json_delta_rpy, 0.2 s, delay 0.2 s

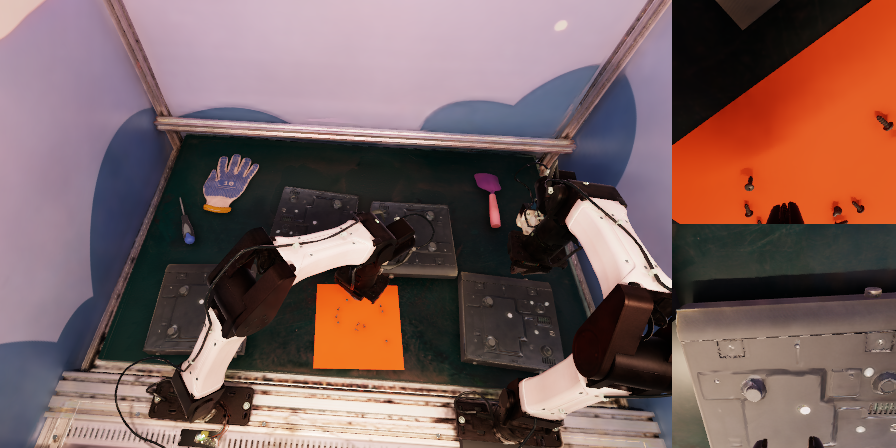R 286 -340 142, -1 1 -100, -12 -99 0, 19. L 241 -1 49, -5 4 -100, -55 -83 -1, 4. Camera -92 43 851, 55 2 -84, 6 -100 2

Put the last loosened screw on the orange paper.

{"right": {"grip": 0.20}, "left": {"position": {"x": 0.3, "y": -0.4, "z": -9.1}, "rotation": {"roll": -0.2, "pitch": -0.1, "yaw": 0.0}, "grip": 0.00}}
